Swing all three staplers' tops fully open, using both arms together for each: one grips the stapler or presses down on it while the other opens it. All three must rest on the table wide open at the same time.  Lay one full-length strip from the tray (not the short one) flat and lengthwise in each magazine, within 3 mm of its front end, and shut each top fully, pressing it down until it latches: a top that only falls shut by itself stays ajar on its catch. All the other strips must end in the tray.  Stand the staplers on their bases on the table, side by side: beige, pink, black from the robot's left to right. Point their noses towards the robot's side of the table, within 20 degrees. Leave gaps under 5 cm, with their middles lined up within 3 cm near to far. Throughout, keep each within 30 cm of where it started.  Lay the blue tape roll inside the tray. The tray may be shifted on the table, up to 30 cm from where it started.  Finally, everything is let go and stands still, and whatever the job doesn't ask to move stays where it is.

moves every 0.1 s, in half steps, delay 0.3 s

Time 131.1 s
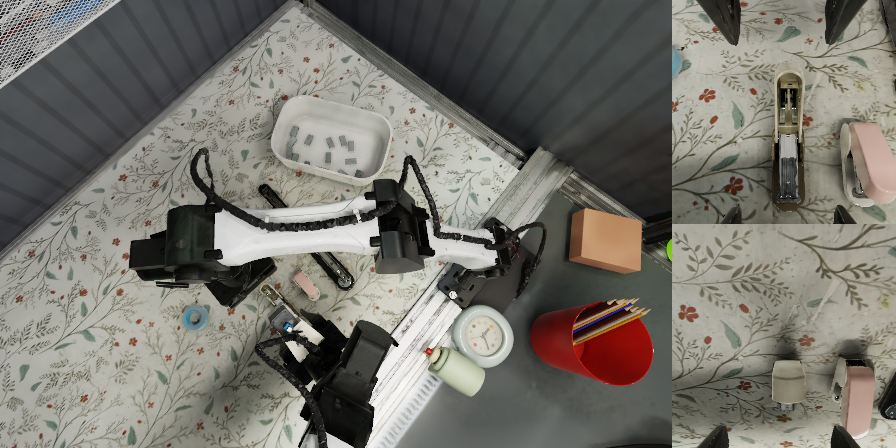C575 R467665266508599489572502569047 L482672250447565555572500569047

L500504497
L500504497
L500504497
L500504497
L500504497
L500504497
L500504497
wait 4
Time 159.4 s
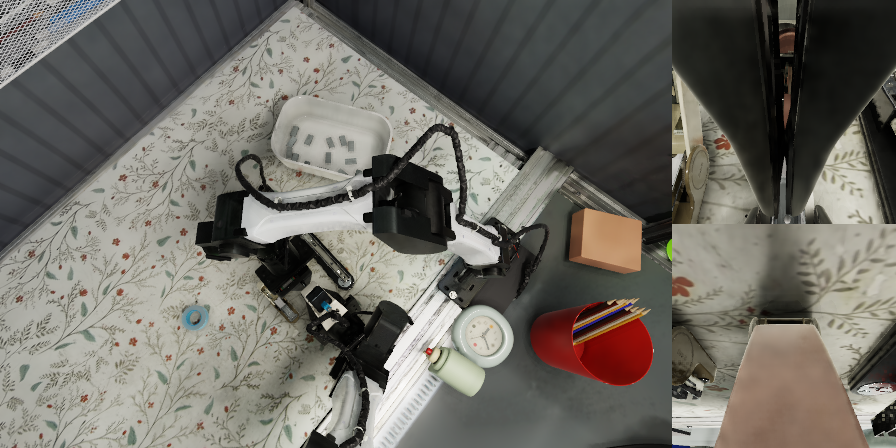C575 R489677265533587462573502568000 L488687266437540566573501569027

R473474533516502518500 L505528488486506496500
R467472538517502522500 L505528488486506496500
R458472540518502526500 L505528488486506496500
R457474542518502526500 L505528488486506496500
R458478540517502525500 L505528488486506496500
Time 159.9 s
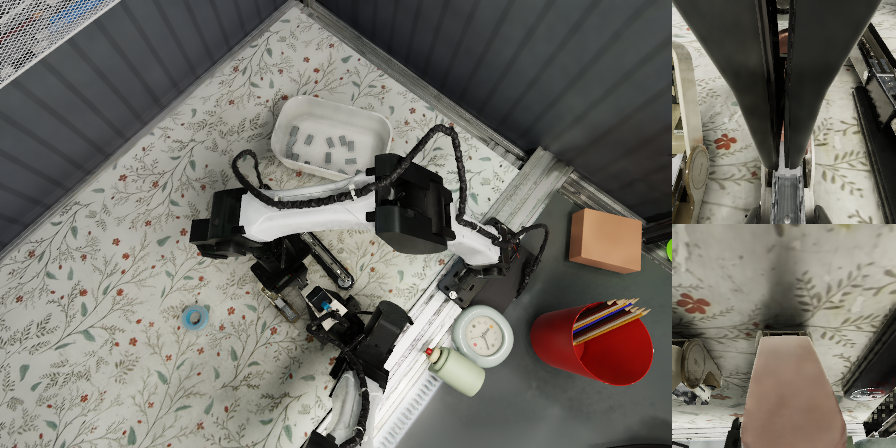C575 R486676269529591469573500568000 L488687266437540566573501569027

R457480539516502526500 L505528488486506496500
R463482533513502523500 L505528488486506496490
R458486537514502525500 L505528488486506496504
R454488544518502526500 L505528488486506496500
R452490546518502526500 L505528488486506496500
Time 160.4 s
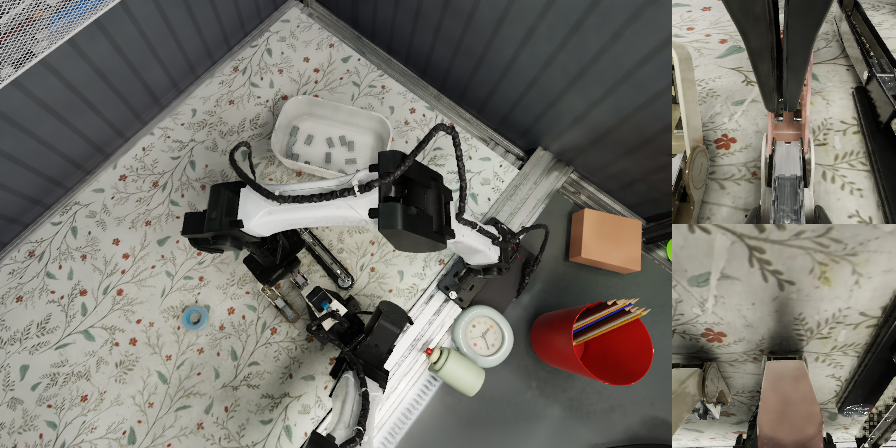C575 R483676272524594474573500569000 L488687266437540566573501569027

R449492548520502528500 L505528488486506496500
R446496551521502529500 L505528488486506496500
R448496552521502529500 L506528489486506496500
R446500554522504531500 L505528488486506496500
R443502557524504532500 L505528488486506496500
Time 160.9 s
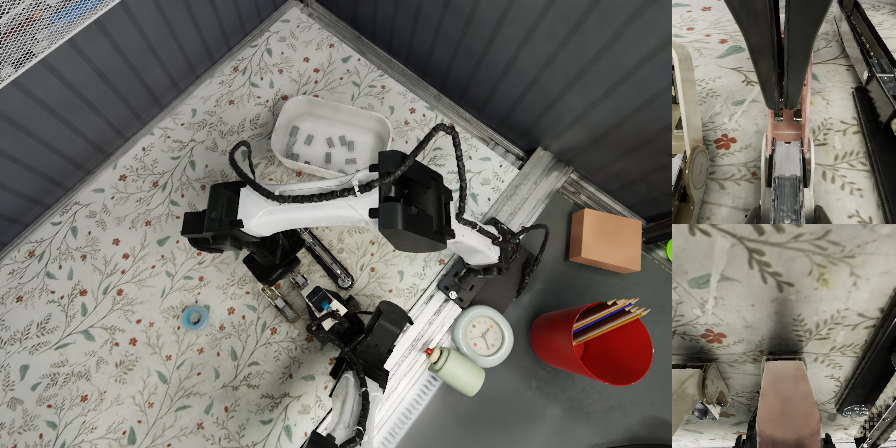C575 R482676272524594475573500569000 L488687266437540566573501569027

R443504557524502532500 L505528488486506496490
R443506557524502532500 L506528486485506498490
R443506557524502532500 L506528486486506499504
R443506557524502532500 L506528486486506499500
R443506557524502530500 L506528486486506499500
R443504557524502530500 L506528486486506499490
R443506557524502530500 L506528486486506499490
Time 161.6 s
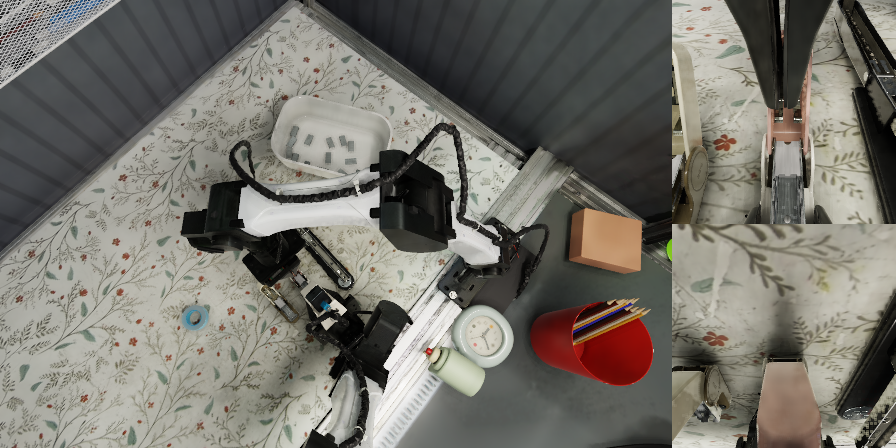C575 R482676273523594475573500568000 L488687266437540566573500569027

R443504557524502530500 L506528486485506498504
R443506557524502530500 L506528486485506498500
R445506555524502530500 L506528486486506499500
R458502543517502522500 L507514493493504498490
R472498528512502516500 L506500500499500499490
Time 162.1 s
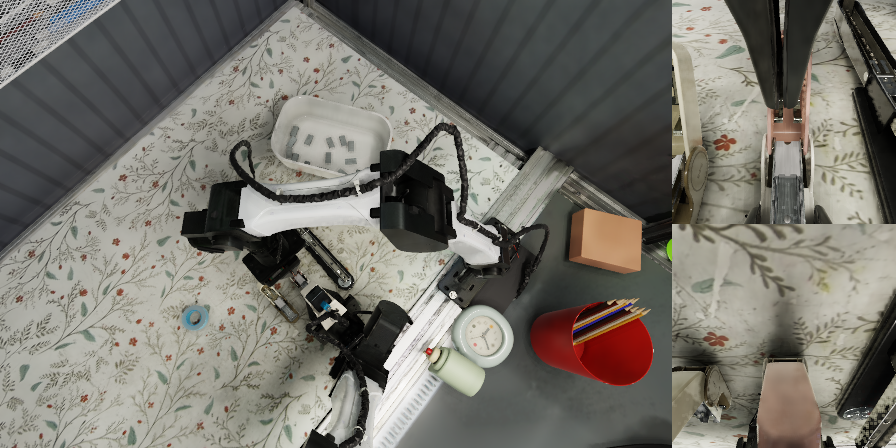C575 R482676273523594475573500568000 L488687267437540566573500569027

R489496512507500507500 L506500500499500499504
R507494496500500500500 L506500500
R506490495 L507502499
R507486493 L507502499499502499490
R506472497 L507502499499502499521
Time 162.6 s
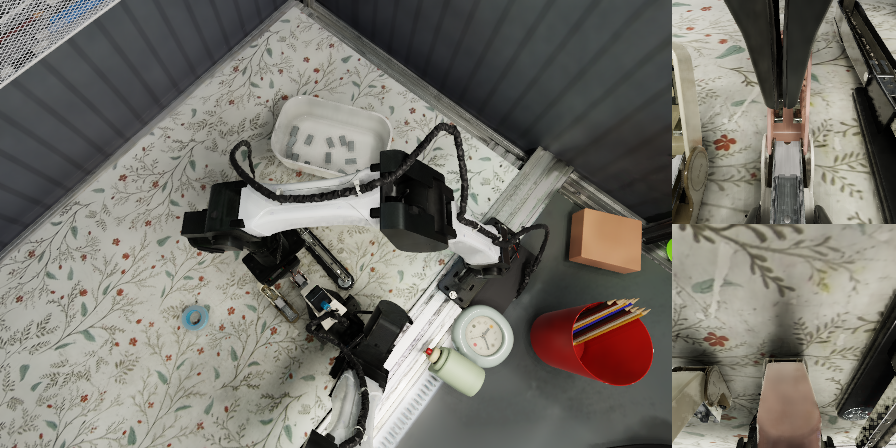C575 R482676273523594475573500568000 L488687267437540566572500569027

R504458502 L507502499499502499522
R500444506504500507500 L504502499499502499515
R497436508508500512500
R496438514513500518500 L500476494497500497500
R495434515517502522500 L503454492
R494440511516500521500 L503452492496498496500
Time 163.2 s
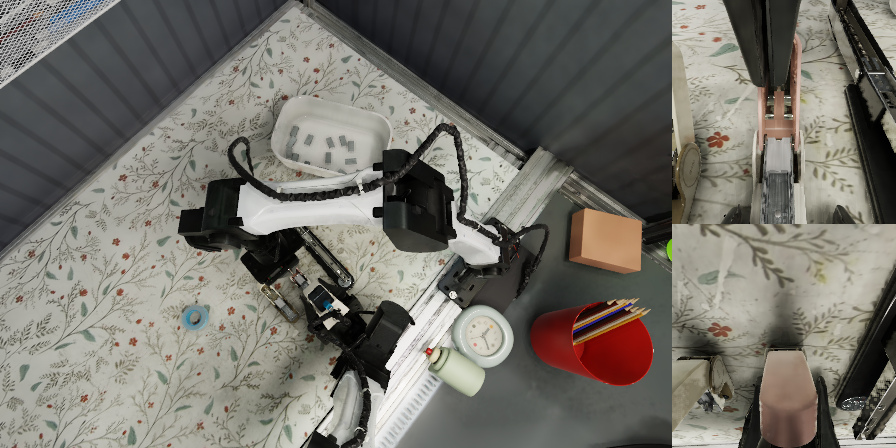C575 R482672273523594476573500568000 L489687267438541567573500568047

R493452507512500519500 L506438495495498491500
R493464504512500516500 L508426500496496487500
R491470505509500516500 L510418505499496484500
R491470502508500515500 L507416507501496483500
R493470501505500514500 L504424507502494485500
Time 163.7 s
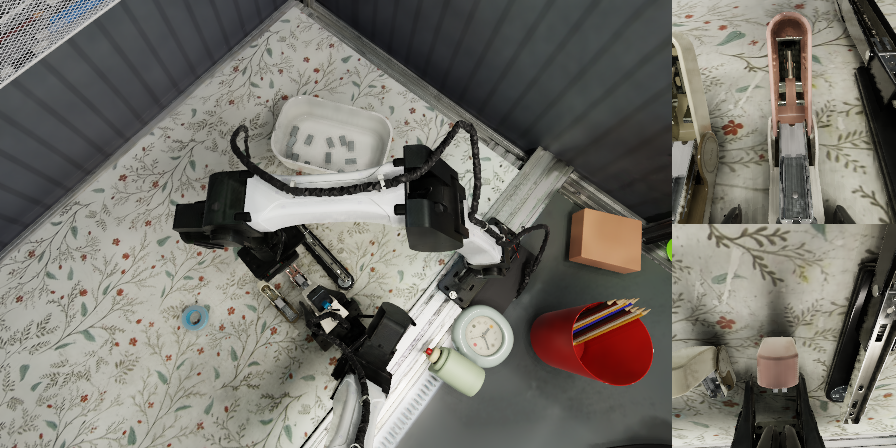C575 R481667275517597483573499568000 L489687263440549563574506567047

R494474500504500513500 L503432506502494485500
R493474498504500513500 L502434509504494486500
R493474498501500513500 L499432511506494486500
R494478497501498510500 L498428515509494486500
R499488499500500506500 L498426518511494488500
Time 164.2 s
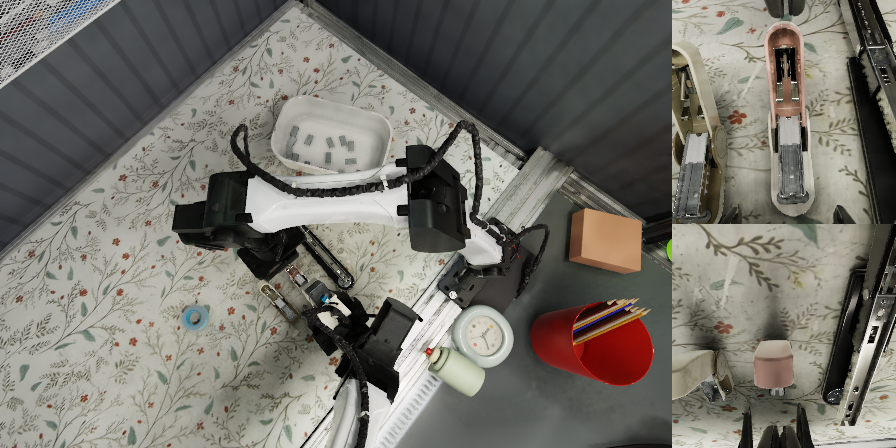C575 R481666276515598486574498567000 L492681261445562556575508565047

L497430521513494491500
R500508500 L497436521517494492500
R500504500 L496440522520494495500
L495440524521494497500
L496438528524494497500
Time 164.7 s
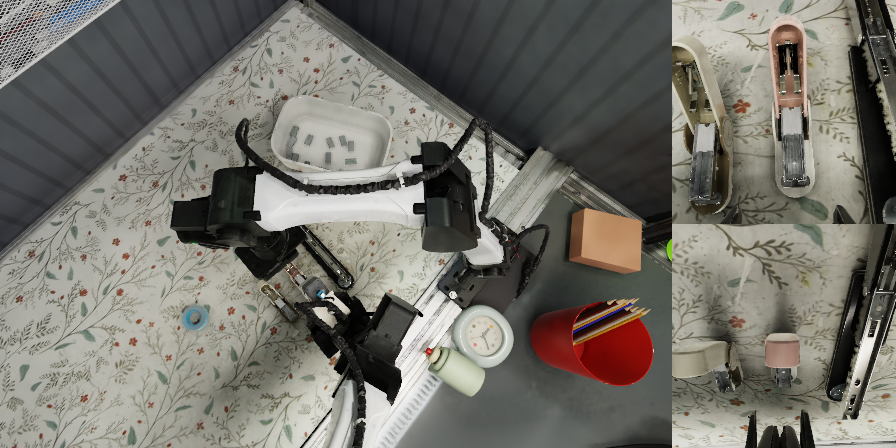C575 R480662276510598486574502568000 L493679260449569551575508565047

L494438529524492497500
L496442528524494497500
L495460521517494501500
L494480511508496503500
L495494507506498503500
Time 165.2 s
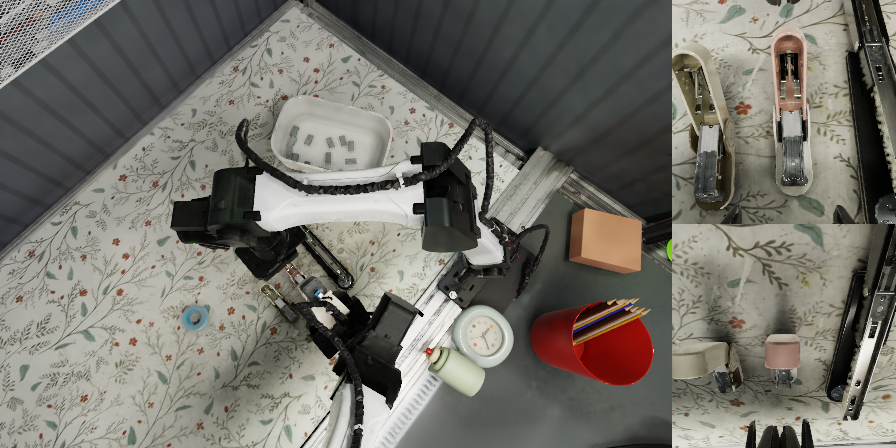C575 R480662276510599486574502568000 L493674261450568554575502566047

L497500503
L499504501
L499506499
L499508496
L499508496
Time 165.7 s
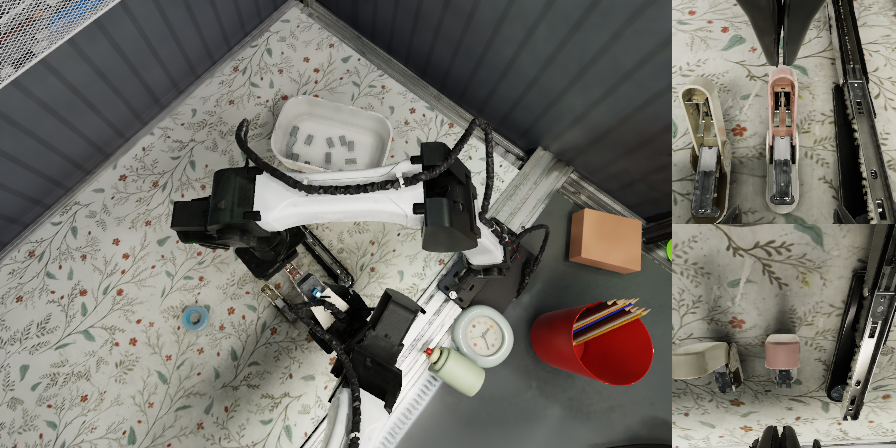C575 R480662276510599486574502568000 L492671263449565556573499568047

L499508496
L499508496
L499506496
L500506497
L500504497
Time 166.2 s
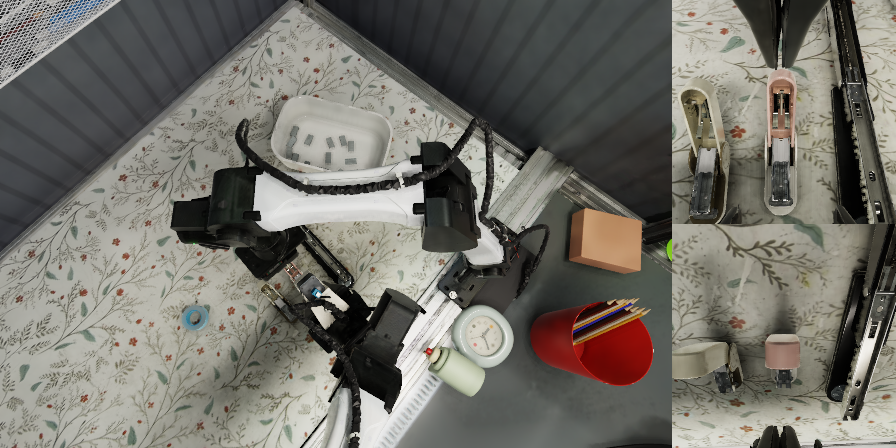C575 R480662276510599486574502568000 L492671263449565556573499568047

hold
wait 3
R513496526507498505523 L480498481496502498500
R526488552511498509523 L458494462493502495500
R536478573515496514514 L441486446490504492500
R521464568513496521500 L461478465496504490500
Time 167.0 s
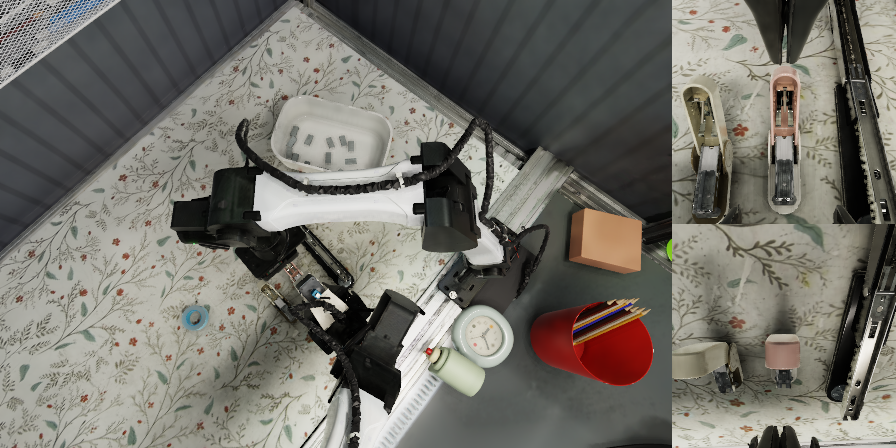C575 R480663276511598486574502568009 L491672262448565556573500568047

R515458573514494525500 L468478467496508490500
R519464572517490525500 L467488460493510490500
R528468582519490521500 L450492445489510488500
R518472567517492519500 L467488463493508490500
R515468570517492522500 L469486466493510490500
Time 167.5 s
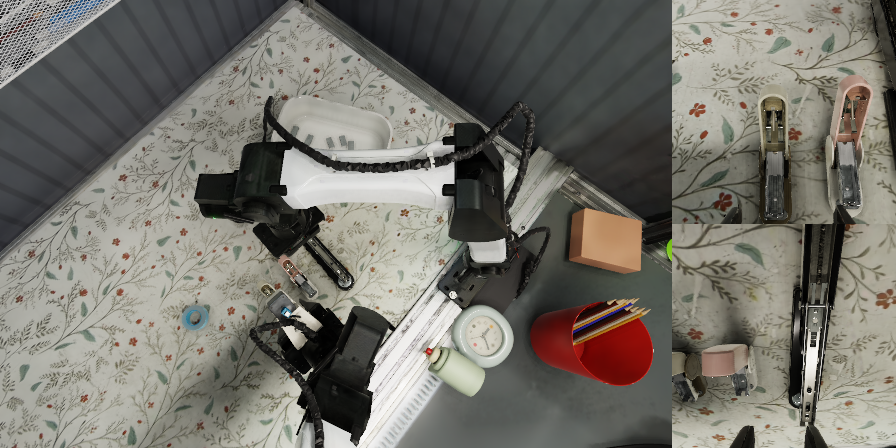C575 R488661287506599492574501568021 L480670252449568552573502568047

R519470572519490521500 L467494460489512491500
R528468585520490522500 L452496444485512489500
R518470570517492519500 L468494459489510491500
R518468570519490521500 L472494460491512490500
R519470572520488519500 L468498456488514489500
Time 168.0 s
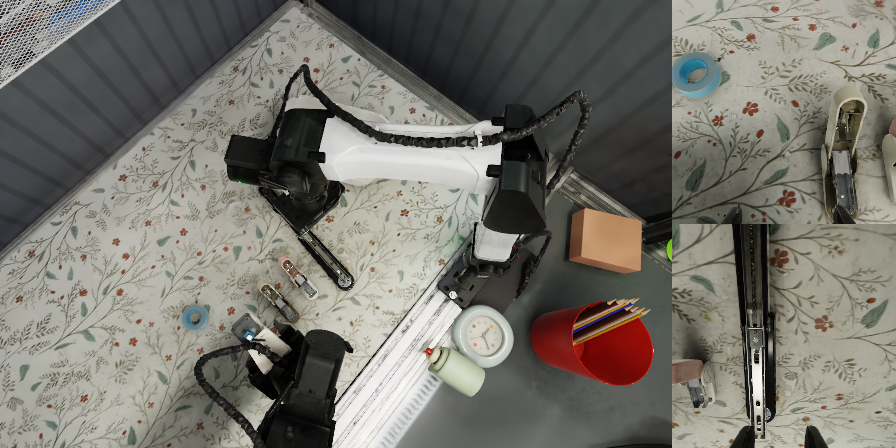C575 R494657300499600499572502569021 L468667243452572550573501568047

R528470582522490521500 L453498442486512488500
R519470569520492519500 L471494459491512490500
R515468570522490521500 L477496462489516491500
R516468574522488521500 L472498457488518489500
R525466585523490522500 L457496447486516488500
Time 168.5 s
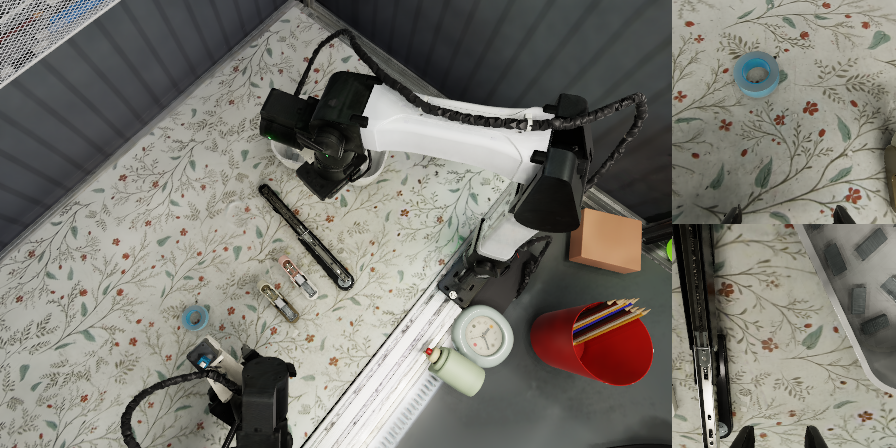C575 R502653313491599506571502570021 L456664233454576547572501569047

R518468570520492519500 L475494463492516488500
R512466564520490519500 L482496465492520488500
R512468567520488519500 L478496463491522487500
R520468576522490521500 L461490454492518488500
R514470560519492518500 L477486472496520490500
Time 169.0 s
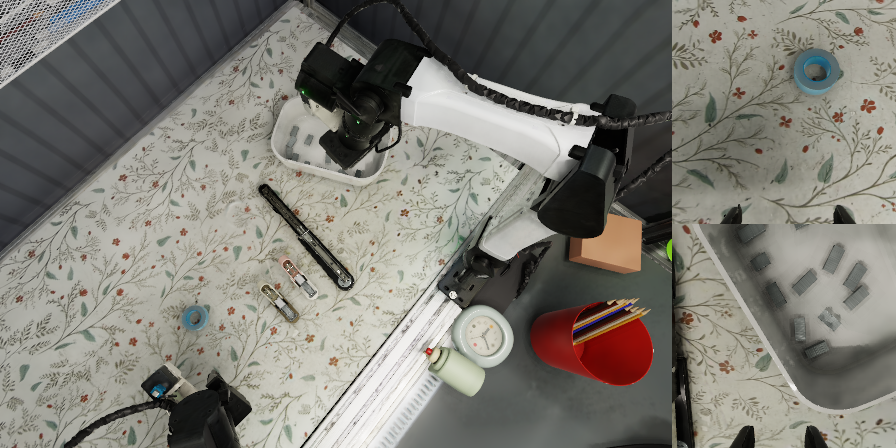C575 R507650325483598513570502572021 L447664224458580543574502567047

R501470543518490516500 L487480485499524490500
R491474529515488516500 L485474492502524493500
R492478526513490515500 L476470492505518493500
R494478527511494515500 L479472495504518496500
R495476524511494515500 L487476501506518495500
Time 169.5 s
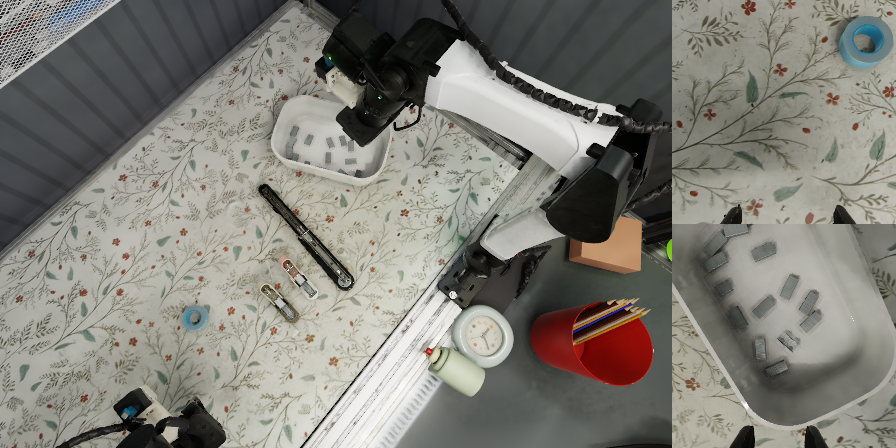C575 R512647335478596519568501573022 L438664213464586537575503566047

R492478521511496515500 L494476508507516496500
R489478515512496513500 L495476510507514496500
R487478512511496512500 L494476511509514498500
R488480511511496512500 L491474511509512498500
R488480511509496510500 L491474511507510499500
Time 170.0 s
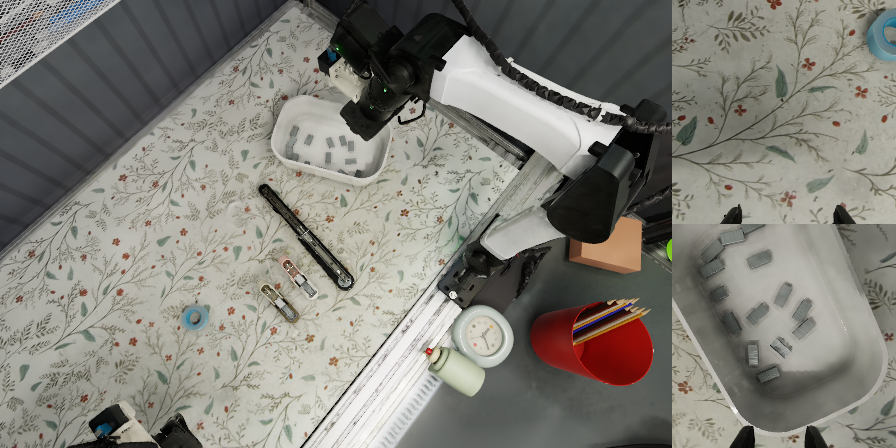C575 R513647337476595520567501574022 L434664208467588535576503564047

R488480511509498510500 L489474512507510499500
R490482509507498510500 L492476512510510499500
R493488507505498509500 L495478515510508499500
R496494504 L500478518510508499500
L502476523510508499500
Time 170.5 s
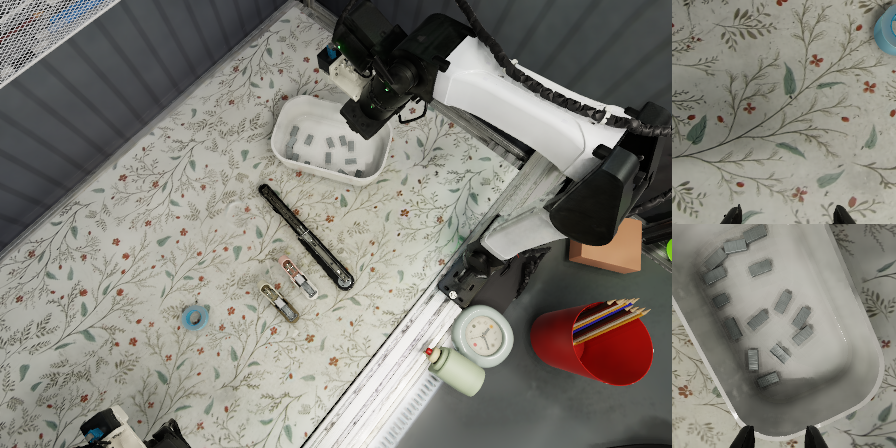C575 R512645338473594523566501575022 L432663206469589534577503563047

L500476521511508501500
L499476523511508501500
L500480518510506502500
L501488513506504500500
L501494507
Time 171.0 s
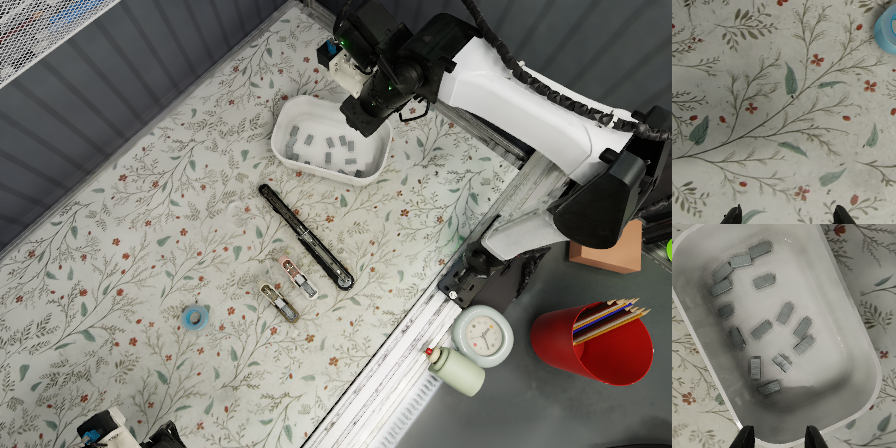C575 R511644339470593524565501576022 L432662207470588536579502562047

L498496504
hold
hold
hold
R494518500497514497508
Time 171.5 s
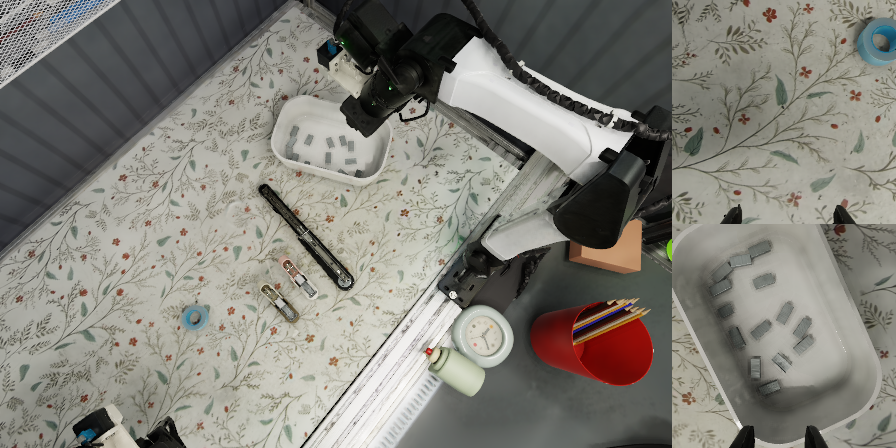C575 R511644339470593524565501576022 L432660208471587539580500560047

R487534501493528495508
R480548502490540495505
R474560504489546494500
R474564504489550494500
R476560506490554492500
R474556507492554494500
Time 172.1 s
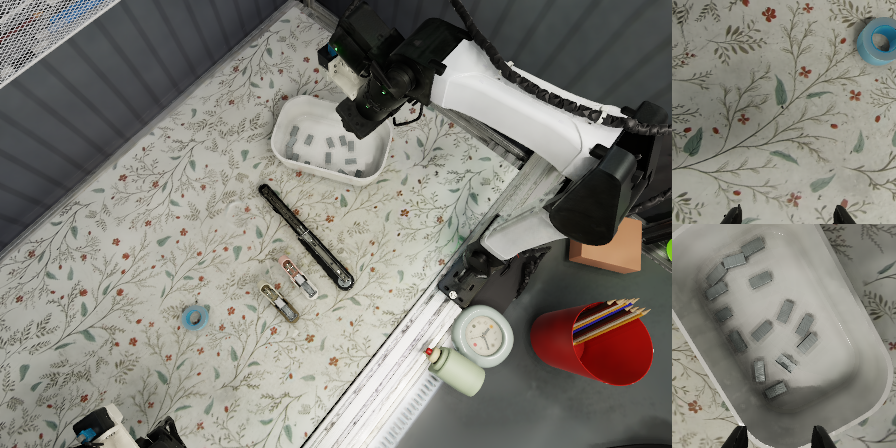C575 R510649338475594523575504566028 L432660208471587539580500560047

R476556506492554494500
R474552507495554494500
R473548508495554494500
R471544510496552496500
R471536513497548497500
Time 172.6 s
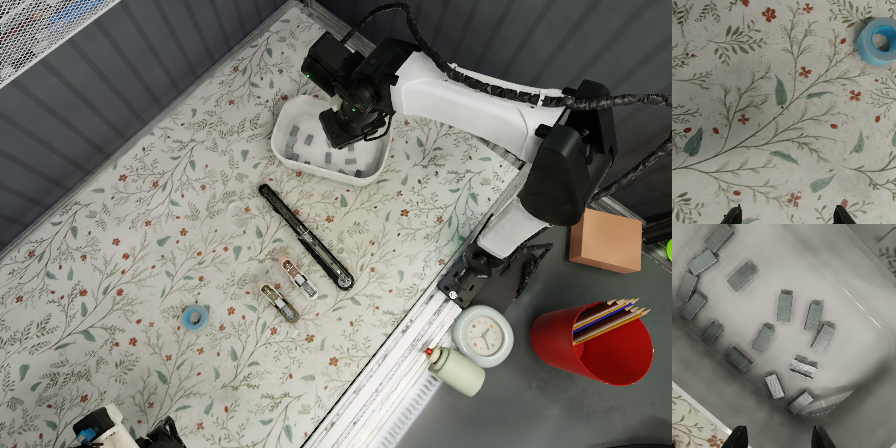C575 R506661338486597520591505541028 L432660208471587539580500560047

R477526510500540497500
R478520509502534496500
R481518506502528496500
R484518506500526494500
R488518505500522494500
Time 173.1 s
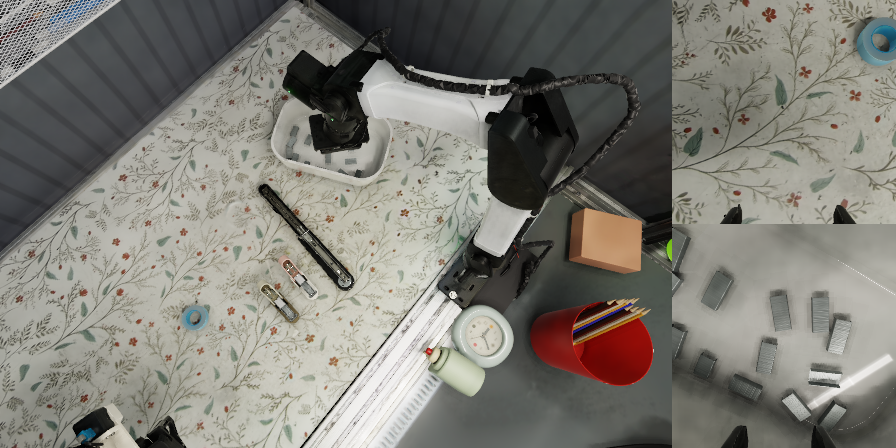C575 R502669338493598517599504516028 L432660208471587539580500560047

R488516505502518493500
R490516504502518493500
R489516502500518492500
R493514504502514493500
R497508503502510493500
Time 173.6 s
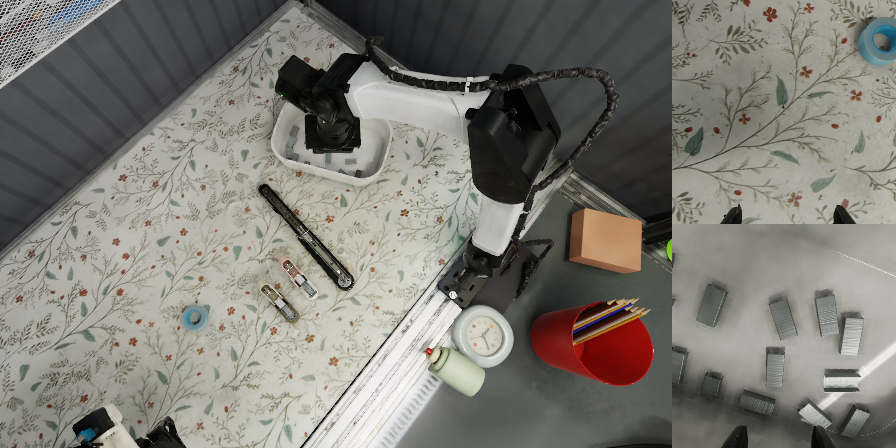C575 R500673338495599516600504504028 L431660208471587539580500560047

R500504500502506493500
R500504500503502492500
R500504500503502492500
R500504500503502492500
R501504499502500493500
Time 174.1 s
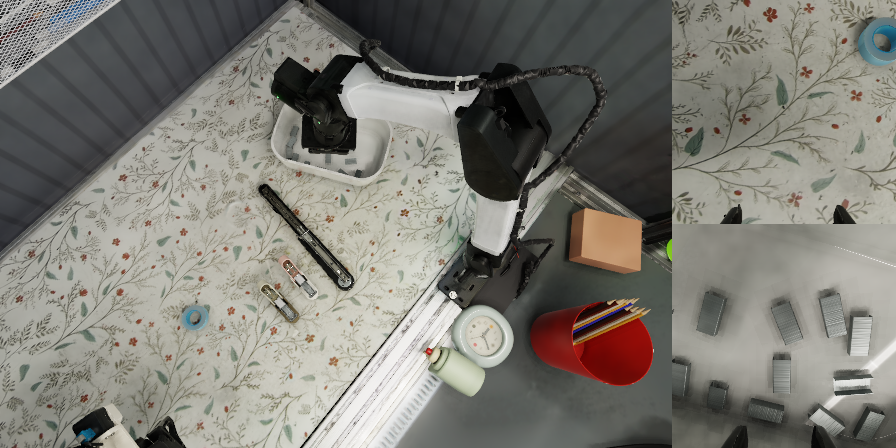C575 R499674339496599516600505498028 L431660208470587539580500560047

R503502500
R506500500
hold
hold
hold
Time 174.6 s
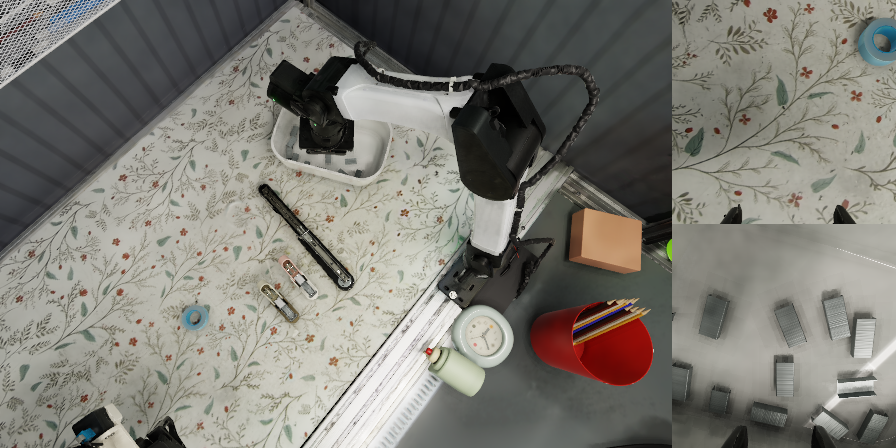C575 R498674339498598517600502498028 L431660208470587539580500560047

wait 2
R499518501
R499536501500496500500
R499550501500494500500
R501558499499492499500
R503546500500492500500
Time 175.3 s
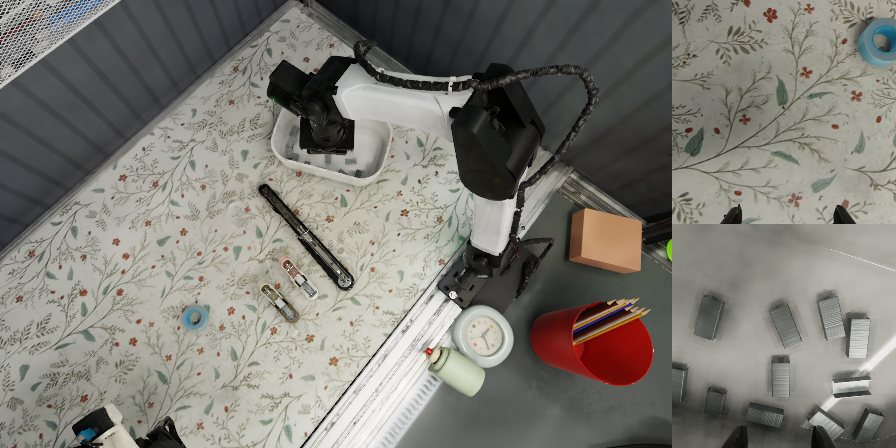C575 R499675339499599517600501498028 L431660208470587539580500560047

R499536501501492501500
R499528501501492501500
R501522501
R504520499
R506522497
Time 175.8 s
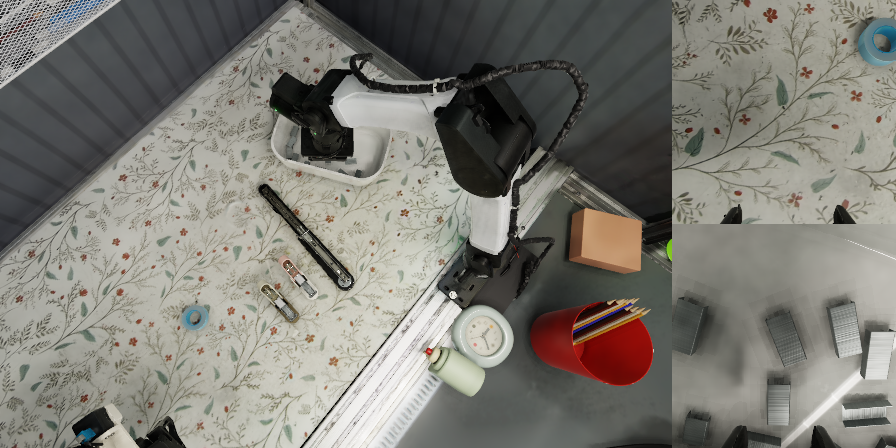C575 R498682339499599517600501501028 L431660208470587539580500560047

R506526497
R507528496
R507530496
R507530496
R506526497
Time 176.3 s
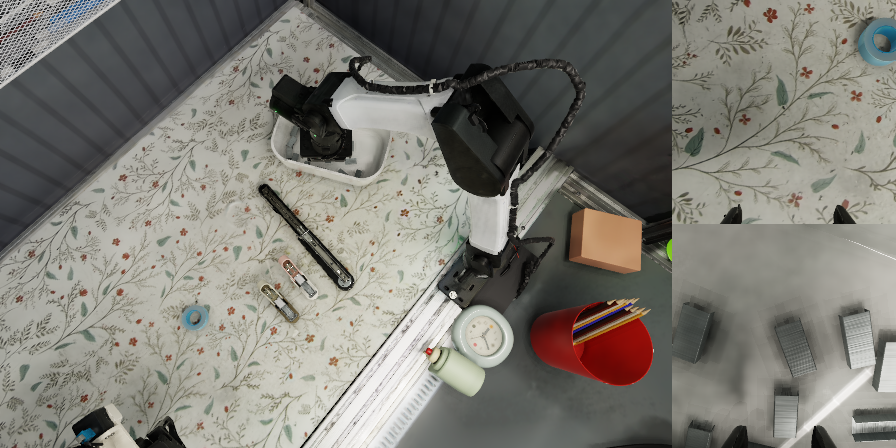C575 R498683339498598518600501502028 L431660208470587539580500560047

R506522497
R506520497
R507518496
R510518496
R510516496
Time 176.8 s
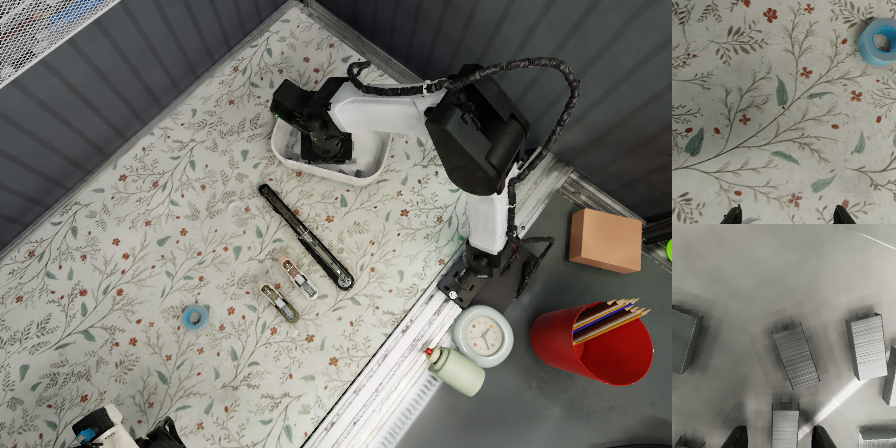C575 R498686339498598518600501502028 L431660208470587539580500560047

R509514498
R509514495
R509514495
R509512495
R506508497
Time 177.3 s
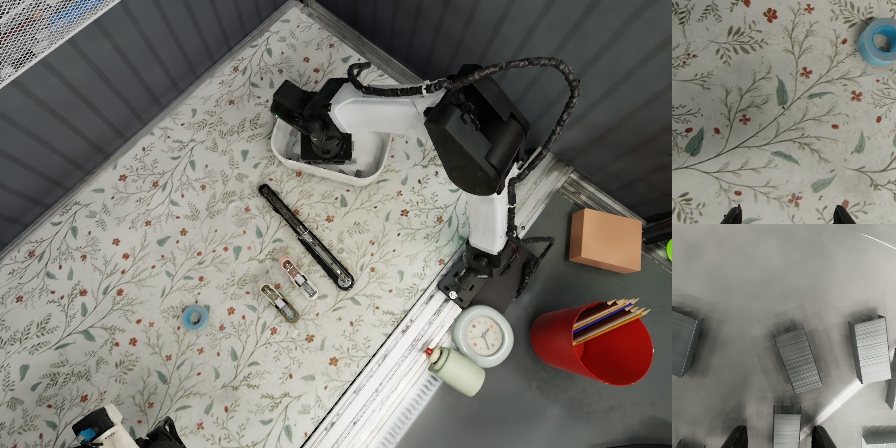C575 R498686339498598518600502502028 L431660208470587539580500560047

R507508496
R506508495
R506508495
R506508495
R506494495
R506480495
R506474495
R503470497
R503470497
R500470497
R499470499
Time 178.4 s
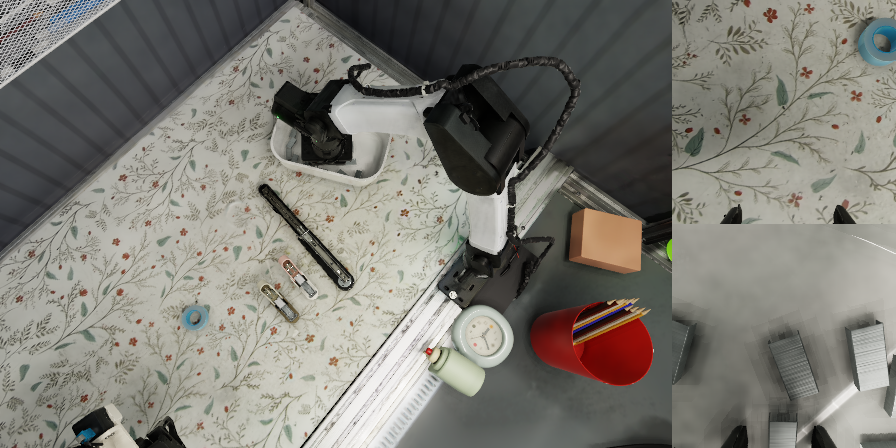C575 R498687339499598518600501503028 L431660208470587539580500560047

R497470500
R496476501
R496482501
R494484503
R493486504
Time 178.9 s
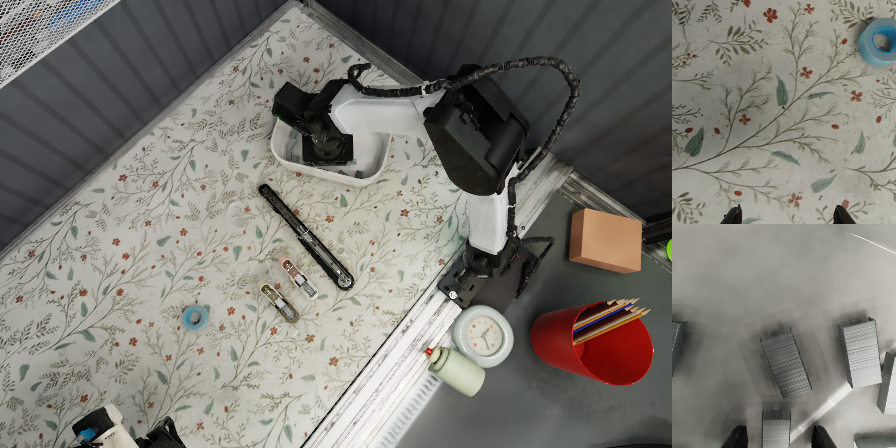C575 R499687339500599517600500503028 L431660208470587539580500560047

R493490504
R491490502
R491490502
R491490502
R493490504
R493490504
R493490504
R493490501
R496490501
R496490501
R496490501
R497492500
R497496500
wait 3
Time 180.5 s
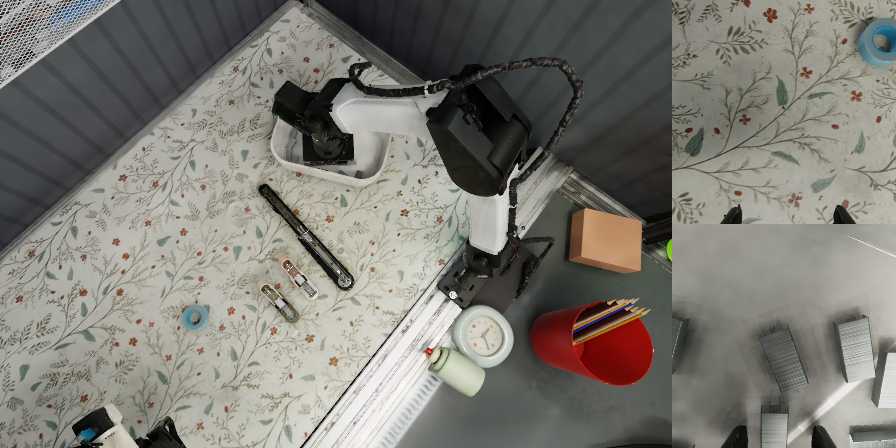C575 R499686339499599517600500503028 L431660208470587539580500560047

R500494500
R500486500
R499484501
R497482503
R499486501
R500492500
R500494500
R500494500
R500500500
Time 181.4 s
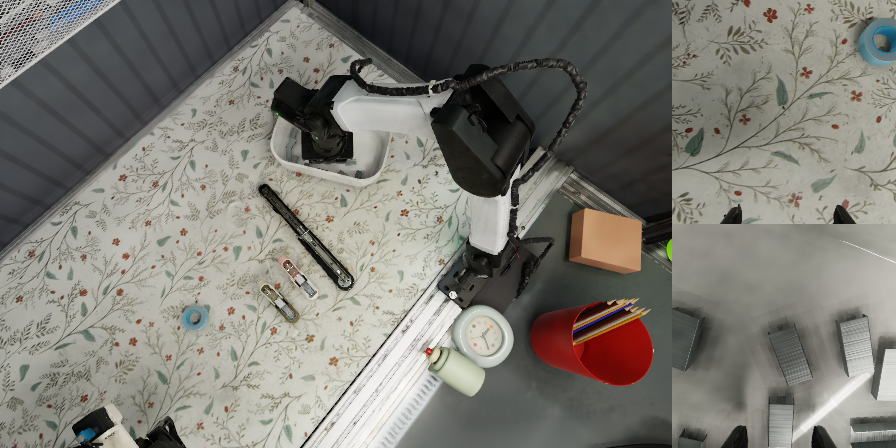C575 R498684339498598517600501504028 L431660208470587539580500560047

R499508501
R500512500
R500514500
R501518499
R501518499
R503518497
R504518499
R504518499
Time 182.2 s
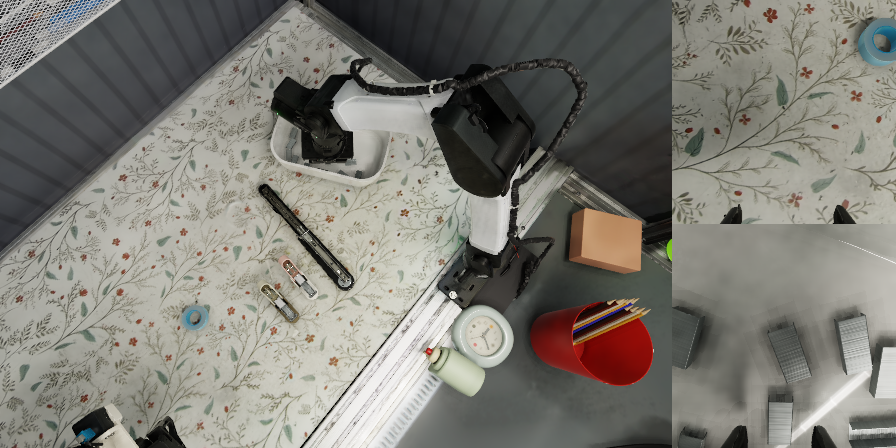C575 R498684339498598517600501504028 L431660208470587539580500560047

R506518497
R504518496
R504518496
R506516497
R506514497
R504512499
R503512497
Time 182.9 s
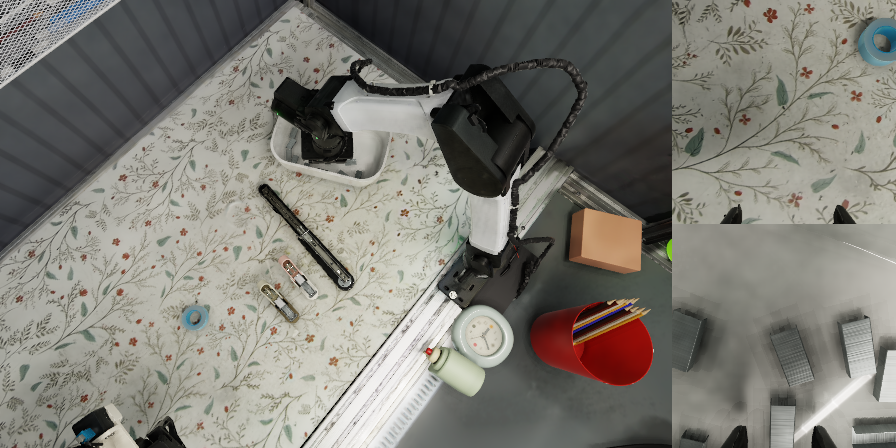C575 R498684339497598518600502504028 L431660208470587539580500560047

R503508497
R501506499
hold
hold
hold
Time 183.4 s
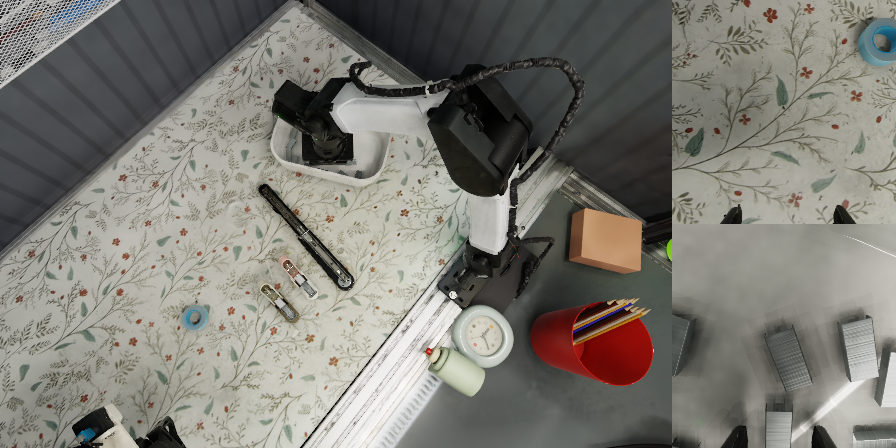C575 R499686339498598517600501503028 L431660208470587539580500560047

R500492500
R500484500
R500480500
R499478501
R497478503
R496478504
R494478505
R493478504
R493484504
R496494504
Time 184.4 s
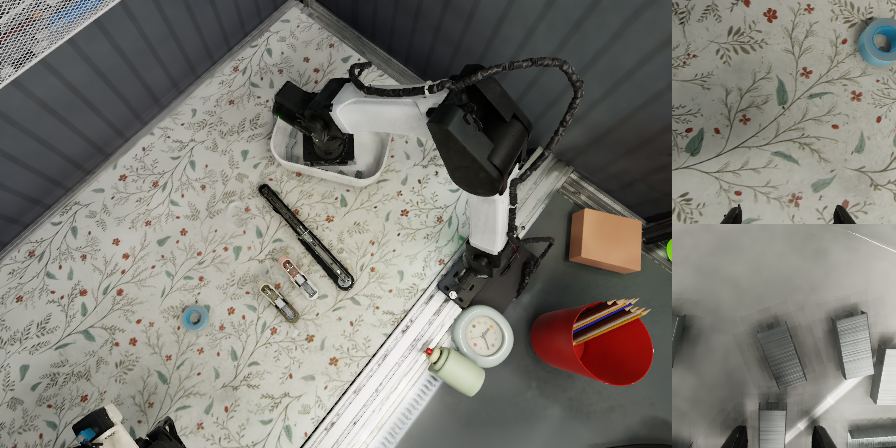C575 R499686338500599516600500504028 L431660208470587539580500560047

R497502503
R497504503
R497508503
R500508500
R500508500
R500508500
R500508500
R501508499
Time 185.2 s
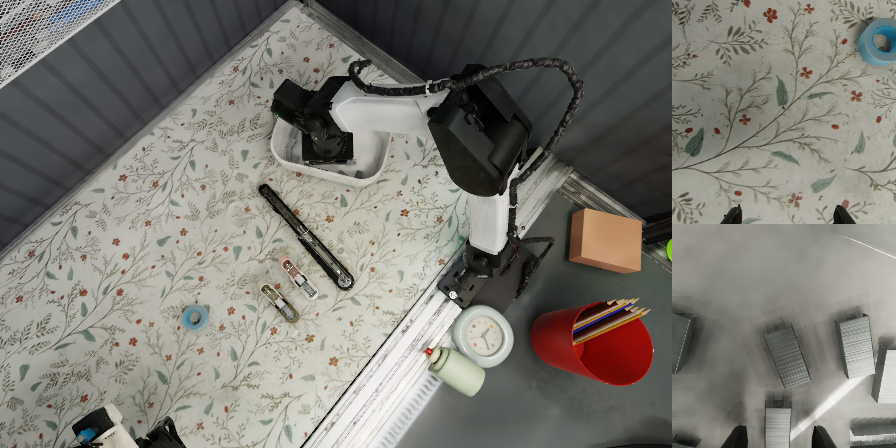C575 R499685339499599517600500504028 L431660208470587539580500560047

R501508499
R504508499
R504506499
R501504499
hold
